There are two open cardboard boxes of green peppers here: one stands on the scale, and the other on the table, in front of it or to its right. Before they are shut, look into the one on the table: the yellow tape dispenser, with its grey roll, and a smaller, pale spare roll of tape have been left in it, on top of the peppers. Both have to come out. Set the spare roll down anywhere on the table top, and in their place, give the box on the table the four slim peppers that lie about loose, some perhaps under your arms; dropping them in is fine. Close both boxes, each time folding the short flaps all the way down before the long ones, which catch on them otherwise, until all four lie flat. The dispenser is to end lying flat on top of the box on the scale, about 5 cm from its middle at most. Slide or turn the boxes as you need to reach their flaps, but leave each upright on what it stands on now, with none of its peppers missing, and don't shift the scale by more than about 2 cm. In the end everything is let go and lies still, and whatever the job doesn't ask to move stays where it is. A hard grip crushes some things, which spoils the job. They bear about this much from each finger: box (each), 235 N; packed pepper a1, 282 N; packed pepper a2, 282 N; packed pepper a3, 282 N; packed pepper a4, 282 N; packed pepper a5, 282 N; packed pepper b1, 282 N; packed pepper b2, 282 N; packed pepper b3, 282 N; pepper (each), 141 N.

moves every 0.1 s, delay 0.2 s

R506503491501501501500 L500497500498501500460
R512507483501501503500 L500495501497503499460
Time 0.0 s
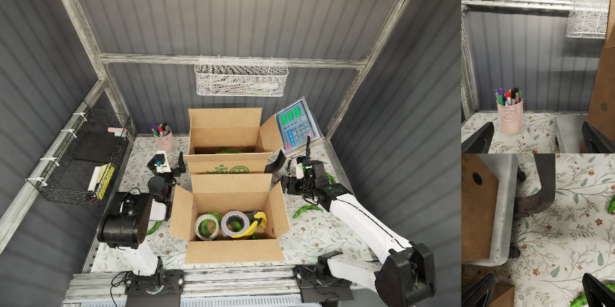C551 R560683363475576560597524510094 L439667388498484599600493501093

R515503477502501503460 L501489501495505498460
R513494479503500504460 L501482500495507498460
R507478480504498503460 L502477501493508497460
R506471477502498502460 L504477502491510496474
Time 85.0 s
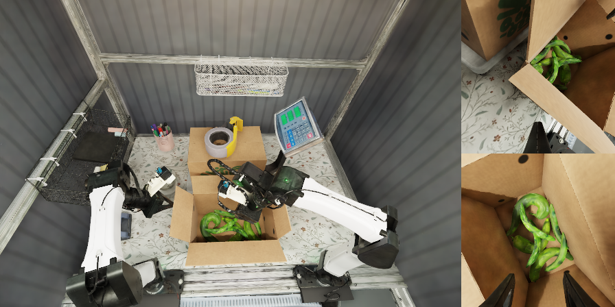C551 R508662320464593512534501594053 L454663327567572519562461432000

hold
hold
hold
R510493500501500500460
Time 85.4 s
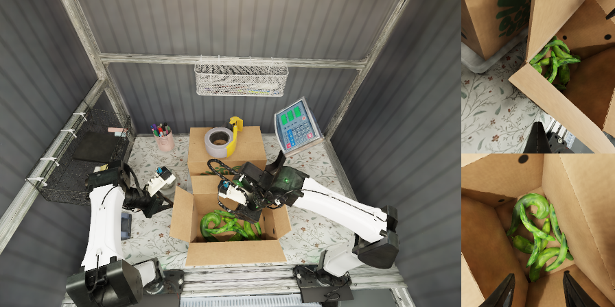C551 R508662320464593512534501594053 L454663326567572518561460432000

R519485500502499500460
R530476500503498500464
R538468499505498502486
R538466500505498503500
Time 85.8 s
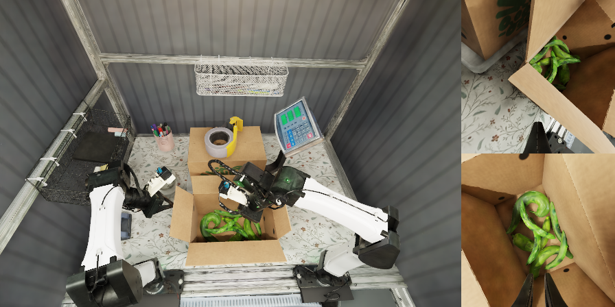C551 R510661319465593511533501594008 L454663326567572518561460432000

R538465500506497503500
R538466500506496502500
R530473499505496502500
R532474497505496502500
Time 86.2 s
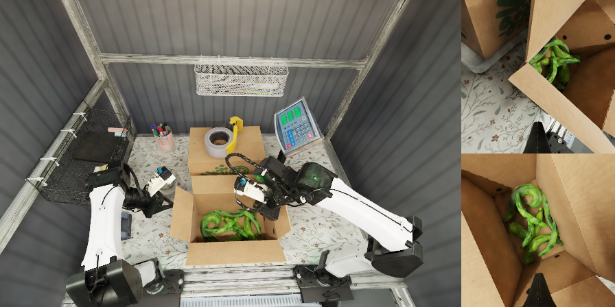C551 R521653320463592515532497595000 L454663326567572518561460432000

R534475496505496502500
R539474497506496502500
R542473496507495503500
R543479494508494503500 L501499501502498499500
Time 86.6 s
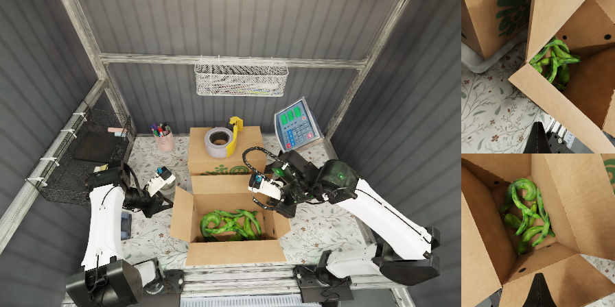C551 R531647320462591518530493595000 L454663326567572518561460432000

R542485493508493502500 L503498502504496498500
R538497491508492501500 L505496504507495497500
R534509491507491500500 L508495504509494495500
R524520492506491500500 L514491504507496495500
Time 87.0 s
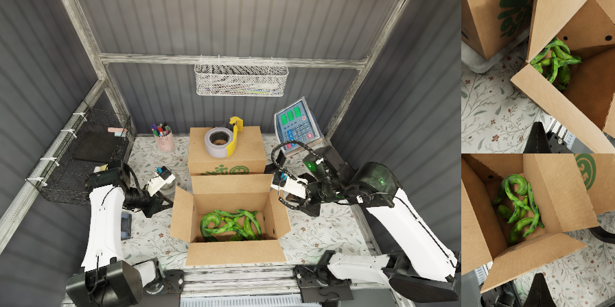C551 R545641319459588526529486595000 L454663327567572520563460433000

R515522495506490501500 L519488504505498495500
R501525498507489503500 L524485504503500496500
R492526503508489505500 L526484504503499496500
R483524506508490506500 L528484504503499497500
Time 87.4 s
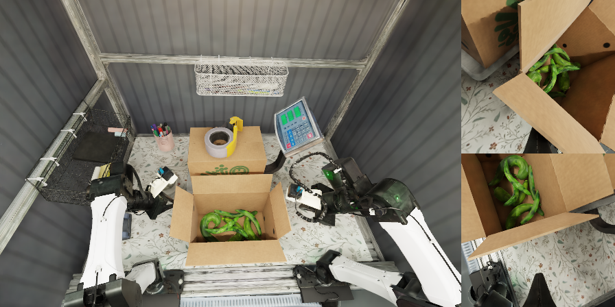C551 R555649316460588526523482596000 L458661326568569524563462432000

R479520508509492507500 L528484506503499497500
R472507510508494507500 L527489507503499498500
R469496510506496507500 L526494509503498499500
R464487512505499506500 L525500510503498499500
